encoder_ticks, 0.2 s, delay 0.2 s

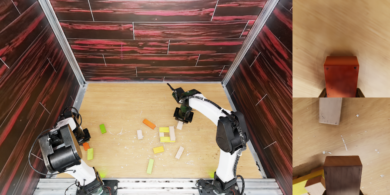R joints 24 112 90 -69 0 47, 332 -151 90, -1 -1 -100, -38 -93 1, 29. L joints 28 95 52 -46 0 -3, 232 427 17, -1 0 -100, 52 -86 0, 28. Camera -109 62 881, 62 0 -78, 0 -100 0
2323,3323,3077,1267,2052,2584,29,2363,3134,2635,1522,2051,2009,28

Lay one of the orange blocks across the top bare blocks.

2453,3338,3100,1264,2049,2574,18,2366,3080,2713,1394,2056,2013,18
